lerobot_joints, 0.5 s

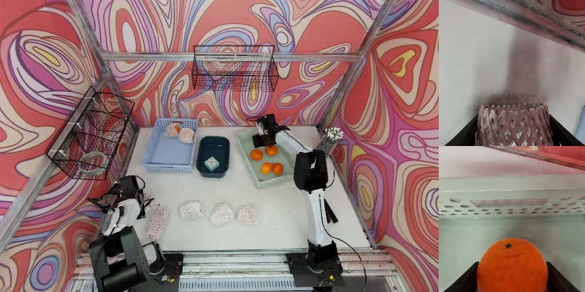R joints 12 140 119 -39 0 0, 580 -169 50, 51 11 -85, 23 -97 0, 66. L joints 21 69 30 -27 -12 -80, 223 432 41, 30 34 -89, 90 20 38, 71. Camera -130 63 885, 63 0 -77, -1 -100 0
{"right_j1.pos": 12.5, "right_j2.pos": 139.8, "right_j3.pos": 119.0, "right_j4.pos": -38.6, "right_j5.pos": 0.3, "right_j6.pos": -0.5, "right_grip.pos": 72, "left_j1.pos": 21.2, "left_j2.pos": 68.5, "left_j3.pos": 30.5, "left_j4.pos": -26.8, "left_j5.pos": -11.8, "left_j6.pos": -79.9, "left_grip.pos": 78}

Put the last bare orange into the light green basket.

{"right_j1.pos": 12.5, "right_j2.pos": 140.4, "right_j3.pos": 119.6, "right_j4.pos": -39.6, "right_j5.pos": 0.1, "right_j6.pos": -0.4, "right_grip.pos": 89, "left_j1.pos": 21.2, "left_j2.pos": 68.5, "left_j3.pos": 30.5, "left_j4.pos": -26.8, "left_j5.pos": -11.8, "left_j6.pos": -79.9, "left_grip.pos": 95}
